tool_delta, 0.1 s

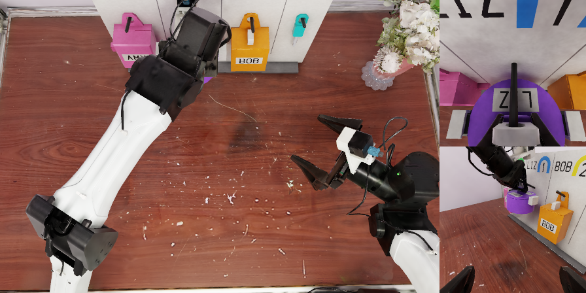R 179 657 179, -82 10 57, 57 1 82, 89. L -52 644 368, -2 70 71, 100 1 1, 29. Camera 859, 1 97 24, 100 -1 0

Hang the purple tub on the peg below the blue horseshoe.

R500500500500500500501 L499500500500501500471
